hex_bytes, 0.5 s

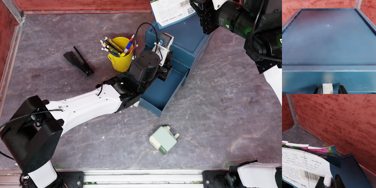R 133 420 431, -54 34 77, 79 -11 60, 11. L 80 629 412, 51 33 79, 84 1 -55, 20. Camera 822, -1 92 39, 100 1 0

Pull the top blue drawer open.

800800800800800800EC1801801802808800801E40
